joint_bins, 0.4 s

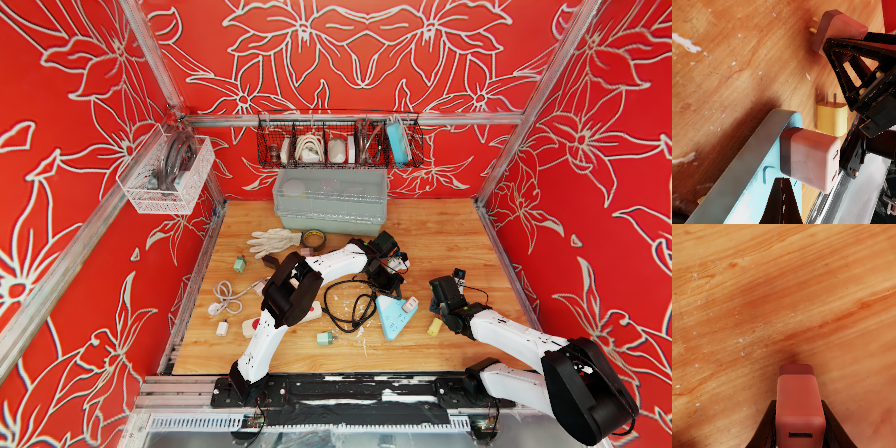R joints 22 67 21 -13 29 37, 253 -288 40, 58 -28 -76, -41 -91 3, 26. L joints -48 126 97 -41 37 -14, 252 -127 71, -27 -61 -75, -54 -55 64, 0. Camera -128 63 883, 64 1 -77, 0 -100 -1

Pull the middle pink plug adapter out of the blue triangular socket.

129 133 124 138 128 128 141 128 129 129 127 129 129 0
